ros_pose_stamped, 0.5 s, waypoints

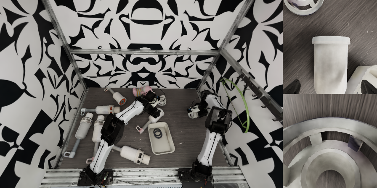R 427 -473 31, 0 -11 -99, 100 7 -1, 51. L 404 -78 100, 19 -48 -86, -71 -67 21, 87. Camera -91 66 900, 65 -5 -76, -3 -100 4
right_pose: {position: {x: 0.4267, y: -0.4731, z: 0.0312}, orientation: {x: 0.682, y: 0.729, z: -0.040, w: 0.038}}
right_gripper: {position: 0.0510}
left_pose: {position: {x: 0.4043, y: -0.0781, z: 0.0997}, orientation: {x: 0.894, y: -0.360, z: 0.185, w: 0.192}}
left_gripper: {position: 0.0866}

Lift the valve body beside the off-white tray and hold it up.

right_pose: {position: {x: 0.4155, y: -0.4455, z: 0.0772}, orientation: {x: 0.683, y: 0.728, z: -0.041, w: 0.036}}
right_gripper: {position: 0.0383}
left_pose: {position: {x: 0.4104, y: -0.0953, z: 0.0636}, orientation: {x: 0.892, y: -0.365, z: 0.184, w: 0.195}}
left_gripper: {position: 0.0871}
